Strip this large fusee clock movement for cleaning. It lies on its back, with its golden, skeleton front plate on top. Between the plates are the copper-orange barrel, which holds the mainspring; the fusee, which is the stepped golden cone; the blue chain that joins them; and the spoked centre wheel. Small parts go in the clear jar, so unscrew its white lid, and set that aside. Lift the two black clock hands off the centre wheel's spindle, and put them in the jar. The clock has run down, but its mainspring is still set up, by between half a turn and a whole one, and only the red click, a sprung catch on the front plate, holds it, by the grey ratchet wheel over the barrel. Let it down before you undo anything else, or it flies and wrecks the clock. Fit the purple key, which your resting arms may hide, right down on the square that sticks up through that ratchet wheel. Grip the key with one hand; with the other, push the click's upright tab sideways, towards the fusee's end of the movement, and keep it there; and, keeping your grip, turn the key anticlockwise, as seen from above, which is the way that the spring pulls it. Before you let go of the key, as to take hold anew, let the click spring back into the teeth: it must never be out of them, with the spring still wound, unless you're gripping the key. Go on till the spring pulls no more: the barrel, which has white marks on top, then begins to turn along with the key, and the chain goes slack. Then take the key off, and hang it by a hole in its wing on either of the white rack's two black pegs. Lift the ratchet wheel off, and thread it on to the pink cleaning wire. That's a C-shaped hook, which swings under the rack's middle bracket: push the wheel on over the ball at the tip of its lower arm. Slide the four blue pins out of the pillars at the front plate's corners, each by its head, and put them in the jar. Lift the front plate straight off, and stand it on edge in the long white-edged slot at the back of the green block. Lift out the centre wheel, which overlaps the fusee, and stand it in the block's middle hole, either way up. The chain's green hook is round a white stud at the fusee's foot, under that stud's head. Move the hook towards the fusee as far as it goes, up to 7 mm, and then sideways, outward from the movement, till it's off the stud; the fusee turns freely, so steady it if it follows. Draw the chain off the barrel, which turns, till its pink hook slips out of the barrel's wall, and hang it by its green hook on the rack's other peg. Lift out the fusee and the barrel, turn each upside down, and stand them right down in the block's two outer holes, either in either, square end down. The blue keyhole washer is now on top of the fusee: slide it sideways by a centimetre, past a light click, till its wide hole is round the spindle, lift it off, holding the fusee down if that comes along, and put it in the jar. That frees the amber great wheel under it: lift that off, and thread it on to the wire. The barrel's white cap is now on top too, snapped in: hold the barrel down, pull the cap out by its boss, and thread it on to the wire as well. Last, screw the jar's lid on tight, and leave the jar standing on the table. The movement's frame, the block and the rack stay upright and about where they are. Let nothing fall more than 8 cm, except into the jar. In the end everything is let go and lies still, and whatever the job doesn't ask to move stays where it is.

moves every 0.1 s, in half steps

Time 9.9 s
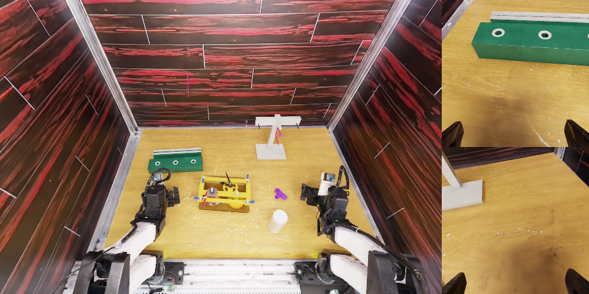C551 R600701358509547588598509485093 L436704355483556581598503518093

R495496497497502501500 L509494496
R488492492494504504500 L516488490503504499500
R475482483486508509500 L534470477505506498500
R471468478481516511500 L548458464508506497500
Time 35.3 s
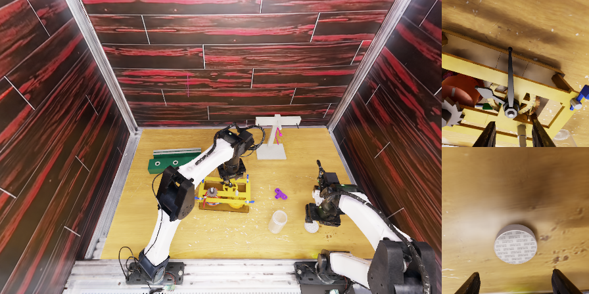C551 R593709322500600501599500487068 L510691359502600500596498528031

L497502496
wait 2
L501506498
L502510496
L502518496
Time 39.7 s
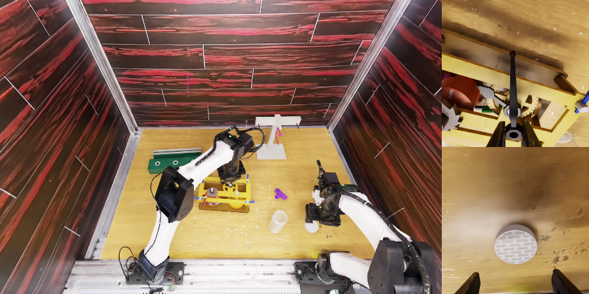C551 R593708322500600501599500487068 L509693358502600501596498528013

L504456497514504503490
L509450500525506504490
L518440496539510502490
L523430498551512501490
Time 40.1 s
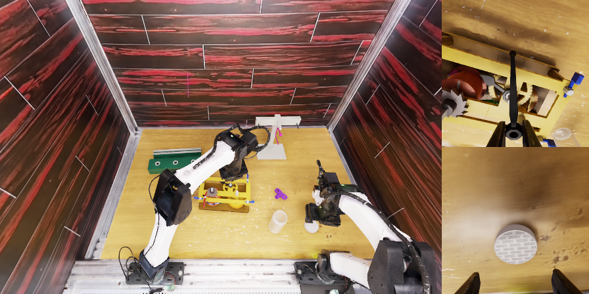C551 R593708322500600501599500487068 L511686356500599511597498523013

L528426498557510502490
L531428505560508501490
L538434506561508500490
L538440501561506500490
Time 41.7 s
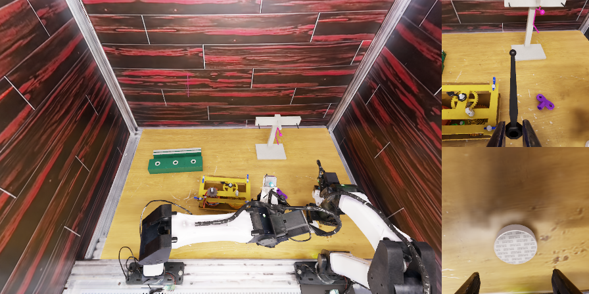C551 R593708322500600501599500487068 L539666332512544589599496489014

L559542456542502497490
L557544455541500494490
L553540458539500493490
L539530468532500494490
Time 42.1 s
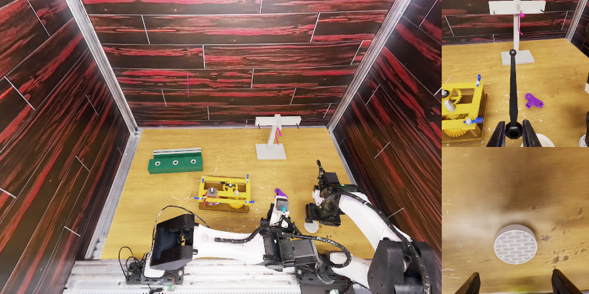C551 R593708322500600501599500487068 L547673323516529594599499484014

L531528475528498494490
L528524481525498495490
L527528478522498496490
L523532478519498498490
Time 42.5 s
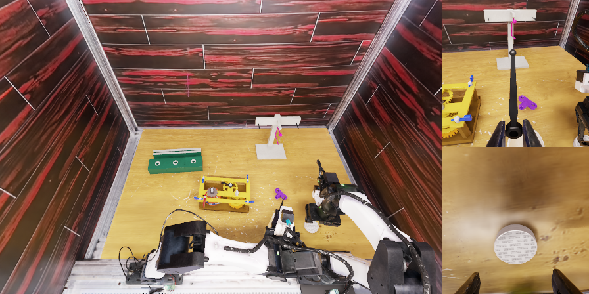C551 R593708322500600501599500487068 L551676320517520597599499483014

L519528481516498499490
L513524484514498498490
L508520488512498499490
L507522490511498501490
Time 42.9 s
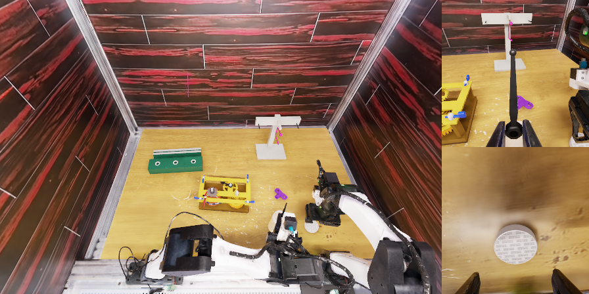C551 R593708322500600501599500487068 L553678318518515597598498482014

L508524488511498501490
L509528487511498501490
L507532486510500503490
L505526489508498502490
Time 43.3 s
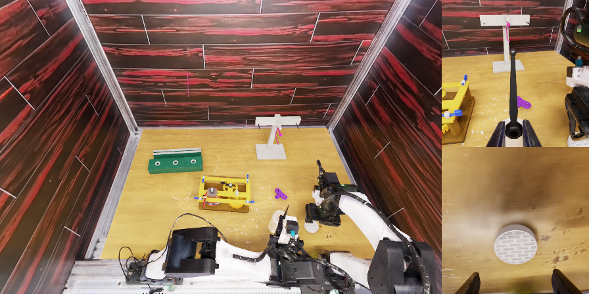C551 R593708322500600501599500487068 L554680316518513598598499482014

L504520493506498501490
L502516496506498501490
L503514495
L502516496
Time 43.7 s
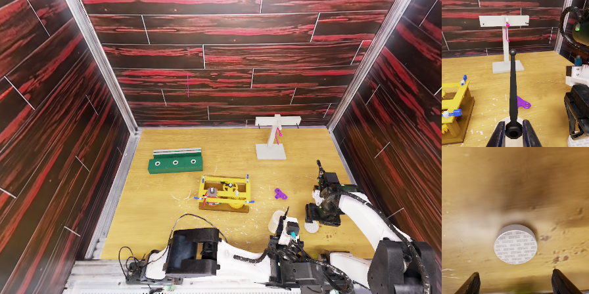C551 R593708322500600501599500487068 L555680316518511598598499482014

L500516496
L499516497
L499512497
L500504500
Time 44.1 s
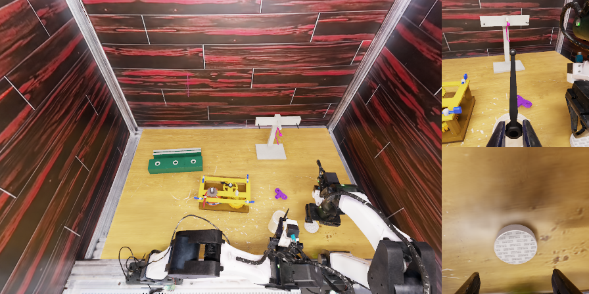C551 R593708322500600501599500487068 L555682316518510598598501482014

hold
hold
hold
hold
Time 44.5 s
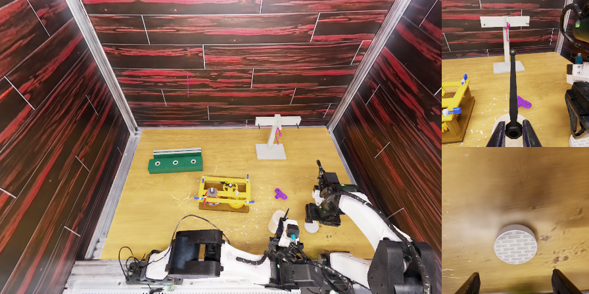C551 R593708322500600501599500487068 L555682316517509598598500482014

L498502504
L498502508
L499500515
L501498521
L503494517
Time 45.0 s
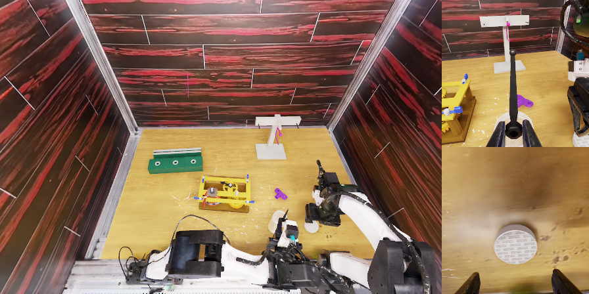C551 R593708322500600501599500487068 L554683316518509598598502482014

L504494522
L505494525496500494490
L504494522496500495490
L506498519
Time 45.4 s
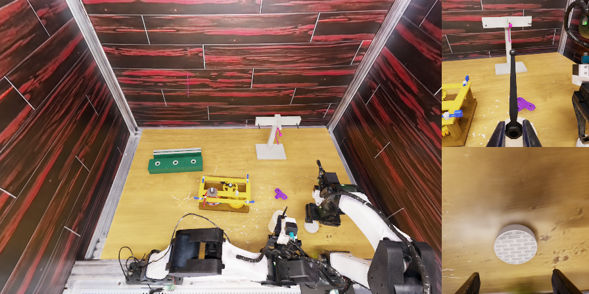C551 R593708322500600501599500487068 L554683318516508598599502483014

L506498514
L507498513
L508498511
L506498510
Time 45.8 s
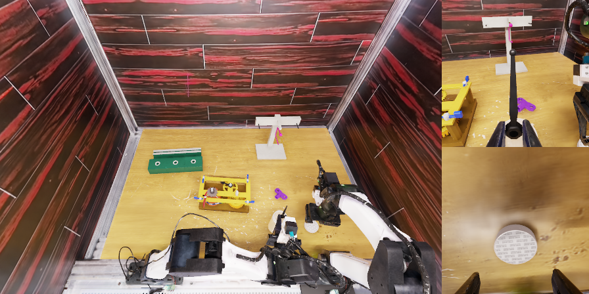C551 R593708322500600501599500487068 L554683319516509598599502484014

L506500510
L506498510
L506498510
L504496505
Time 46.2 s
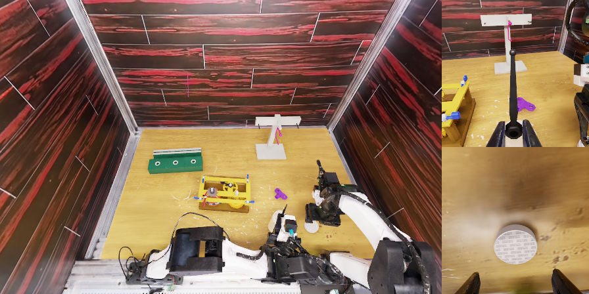C551 R593708322500600501599500487068 L554683320517510598599501483014

L504496500
L503494499
L501494498
L501494498
L501494498
L500494500
L500494500
L500494500
L500494500
L500494500501500498516
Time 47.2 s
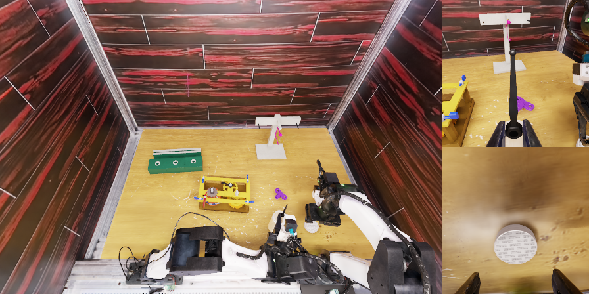C551 R593708322500600501599500487068 L555684320518510598598501482014

L500494500501500498516
L500494500501500498513
hold
hold
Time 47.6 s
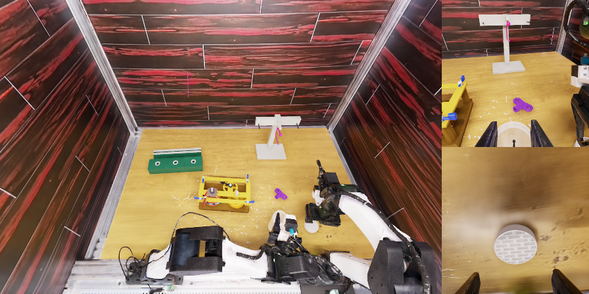C551 R593708322500600501599500487068 L555683320518510598598500482028

hold
hold
hold
L496494500
L496488500
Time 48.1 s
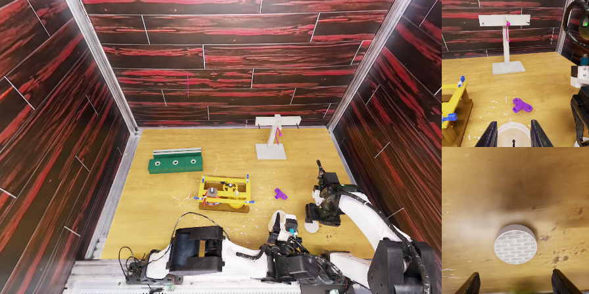C551 R593708322500600501599500487068 L555682320518510598598500482028

L494474504499500502500
L492466507499502506500
L480464521495510513500
L473466536490516520500
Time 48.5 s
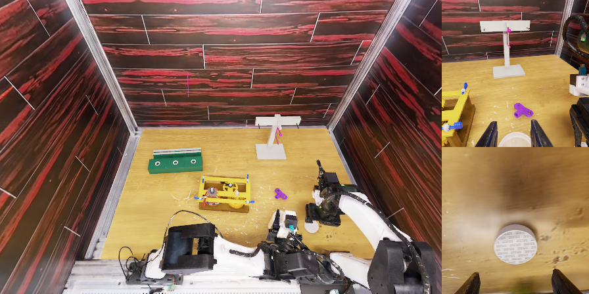C551 R593708322500600501599500487068 L553676321519511597598501480028

L459482553485524528500
L457494561482532536500
L458512560479538541500
L465520556477544545500
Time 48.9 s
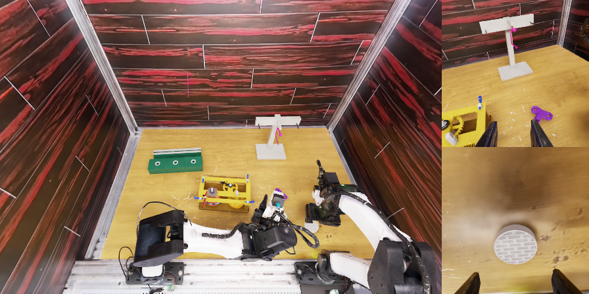C551 R593708322500600501599500487068 L543671333527522594595511470028

L471528548476546546500
L471532544475548548500
L472538537474550547500
L470542532474550547500
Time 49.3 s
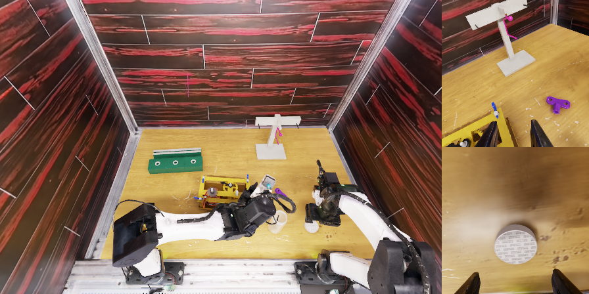C551 R593708322500600501599500487068 L535671344537537585585523453028

L471546526474550547500
L471548521471550548500
L473550518471550548500
L476540517471550544500
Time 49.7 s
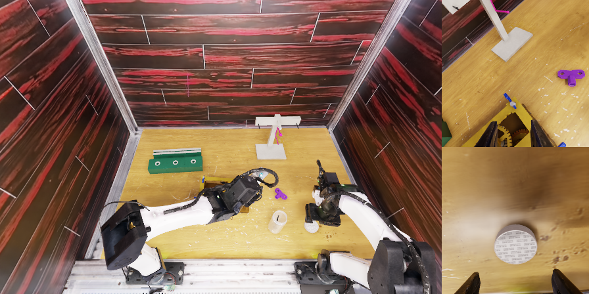C551 R593708322500600501599500487068 L527676351541556572569534436028

L479528514473550540505
L480526512471550539505
L482532509471550539500
L481544506470550541500
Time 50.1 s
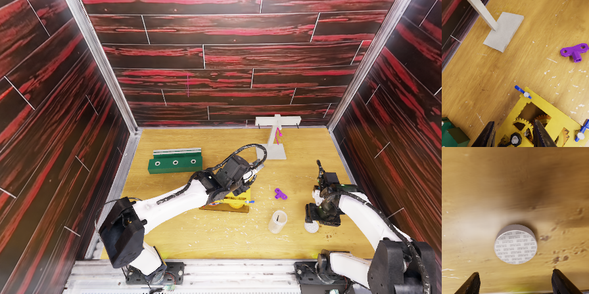C551 R593708322500600501599500487068 L521675357542569559549537421033

L479558501466548544500
L477560497466548545500
L478556495466546544500
L477554493467546542500
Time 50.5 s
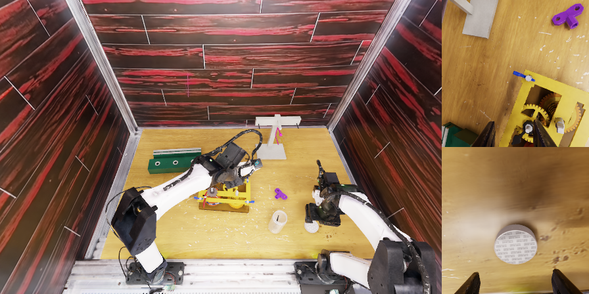C551 R593708322500600501599500487068 L517680360536583542525535410033

L474554489465544543500
L473554486465544543500
L473554482463542542500
L472556476463540542500
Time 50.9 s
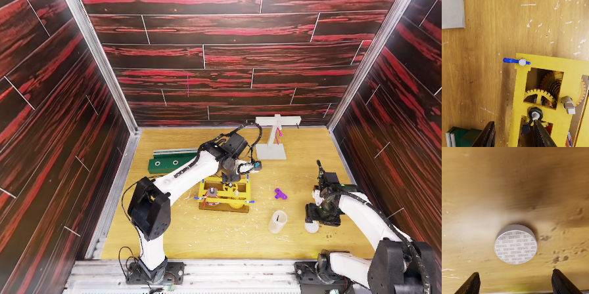C551 R593708322500600501599500487068 L514684363525593527502528404033

L477546475468530531500
L478544473469528529500
L480540474471526526500
L483538480473524527500
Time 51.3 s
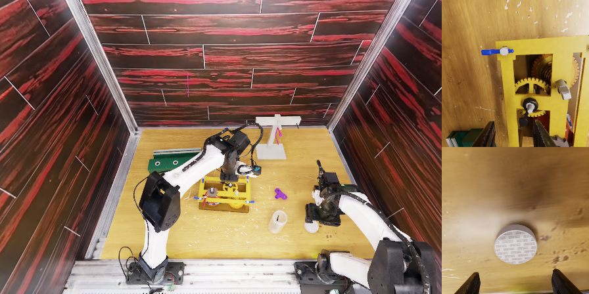C551 R593708322500600501599500487068 L512687362515597516485519403033

L485536481477516519500
L484538478476516521500
L484536478477518524500
L489534483477516522500
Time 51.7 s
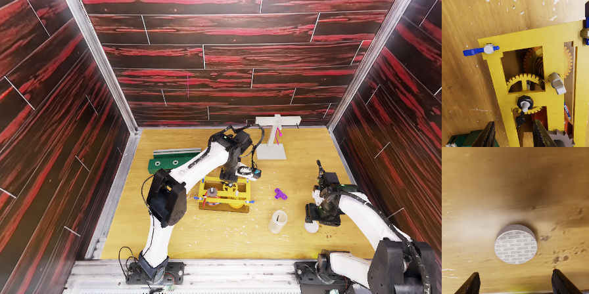C551 R593708322500600501599500487068 L511689361509599510475512404033

L487536482477514522500
L486534479480512521500
L488528480483508516500
L489524481485504512500
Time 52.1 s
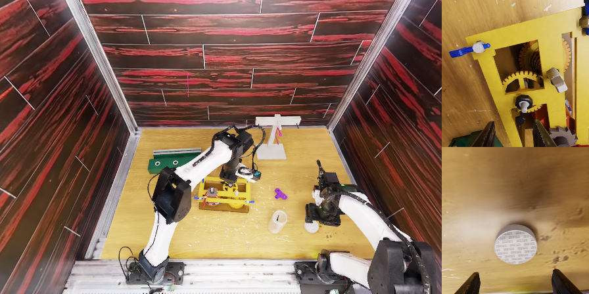C551 R593708322500600501599500487068 L510691361503600506470507405033

L492522485486502509500
L496522487487500507500
L497522487487500507500
L497520487490500506500
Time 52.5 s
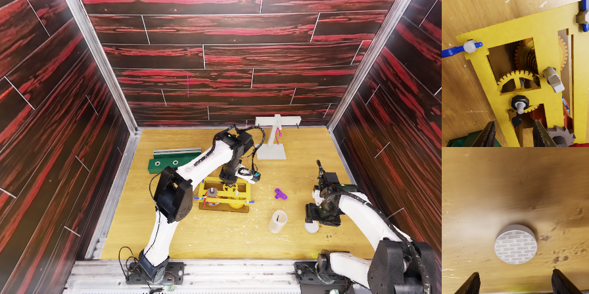C551 R593708322500600501599500487068 L509693360501600503469503405033

L498514490491500504500
L499504493
L500500496
L502500496
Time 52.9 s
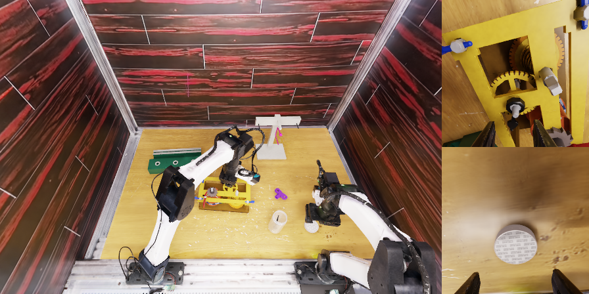C551 R593708322500600501599500487068 L509694359498600501469500405033

L504500497
hold
hold
hold
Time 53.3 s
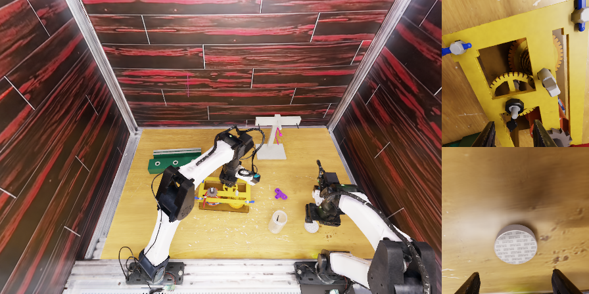C551 R593708322500600501599500487068 L509694359499600500469500405033

hold
L502504501501502498500
L502508501501504498500
L503516499501508498500
L503522499502510501500
L503524499502512501500
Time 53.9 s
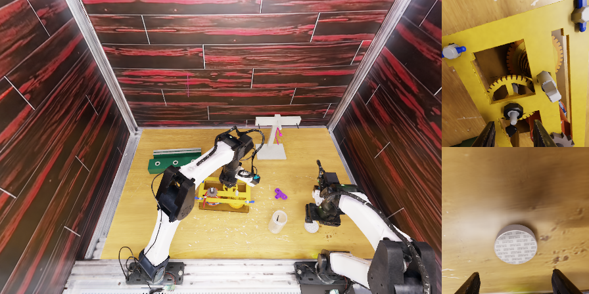C551 R593708322500600501599500487068 L509695359499600500467499406033

L504520500503512499500
L504522500503512499500
L505522498503512499500
L507518499503510499500
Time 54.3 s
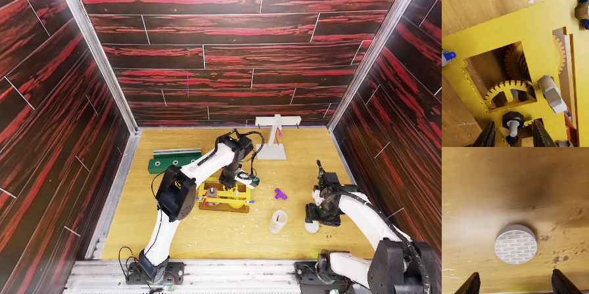C551 R593708322500600501599500487068 L509698359499600499463499407033

L507514499503508499500
L505510498
L504510497
L502508496
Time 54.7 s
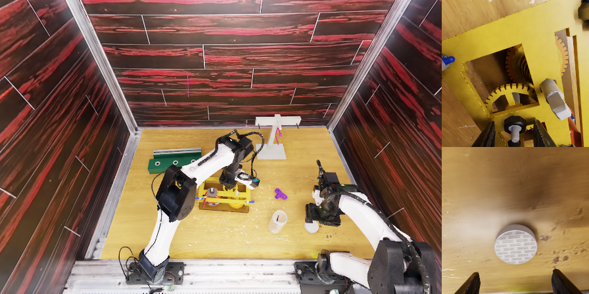C551 R593708322500600501599500487068 L510699359500600500462500408033

L502506496
L502506496
L502506496
L502504496
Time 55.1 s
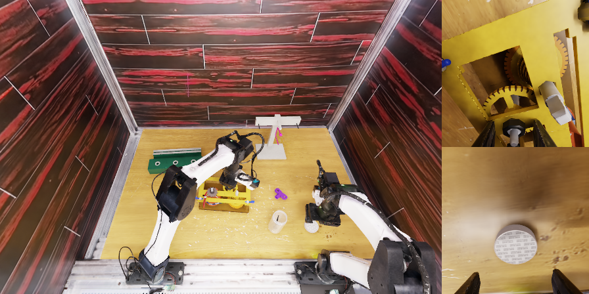C551 R593708322500600501599500487068 L510700359500600500461500408033

hold
hold
hold
hold
L499498502503500499467
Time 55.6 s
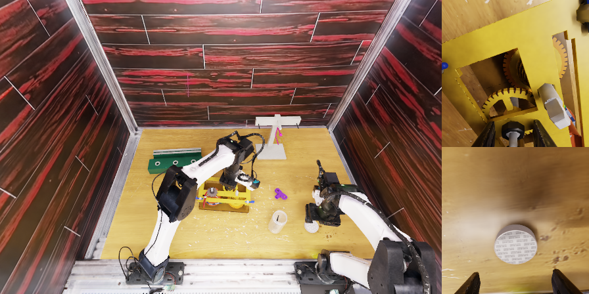C551 R593708322500600501599500487068 L510700359500600500460500408026

L499498502502500501467
L498498499500500500482
L498498499500498500482
L498498499500498500482
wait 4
L498494499
L498490499
L498480499
L498468499
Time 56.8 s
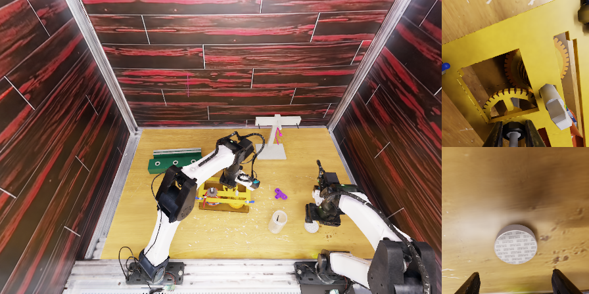C551 R593708322500600501599500487068 L510700359500600501460500408018

L498452499
L499440502
L504434497499496493490
L506434492497494487490
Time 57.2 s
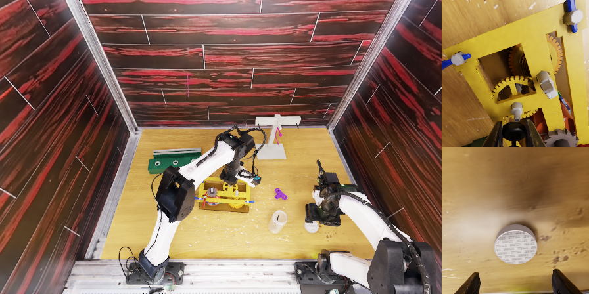C551 R593708322500600501599500487068 L511693359501600501460502408018

L514430480494490477490
L526418475493488465490
L537404472495486453490
L544400471494486445490
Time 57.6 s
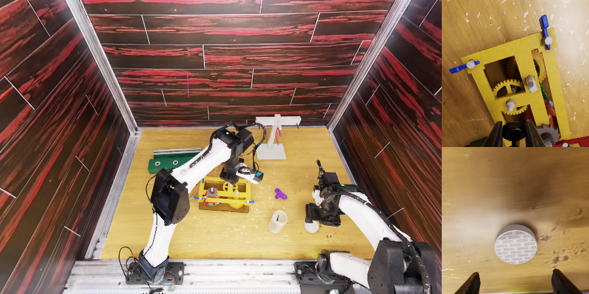C551 R593708322500600501599500487068 L514683355514599499464504407018

L549408471490486441490
L549420474485488441490
L551432479484490440490
L552434482482492439490
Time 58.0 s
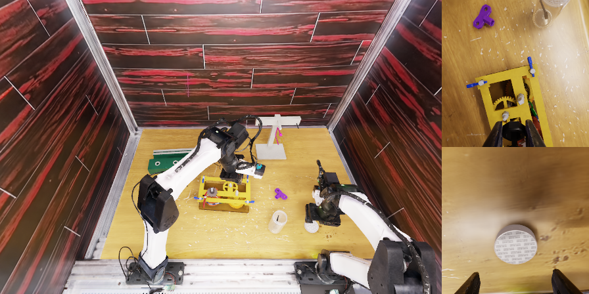C551 R593708322500600501599500487068 L519673349538592494471506405019

L553432480482494439490
L557428482483496437490
L557432480481500436490
L557434480482504435490
